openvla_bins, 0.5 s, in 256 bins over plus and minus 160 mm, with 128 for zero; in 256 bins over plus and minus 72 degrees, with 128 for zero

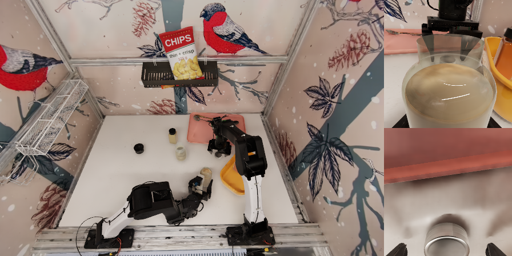R 154 149 1001, 2 65 76, 97 18 -17, 72. L 68 261 880, 45 -61 65, 89 27 -36, 63. Camera 883, -1 -65 -76

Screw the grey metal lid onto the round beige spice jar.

128 129 128 128 129 128 77 128 128 128 128 128 128 138
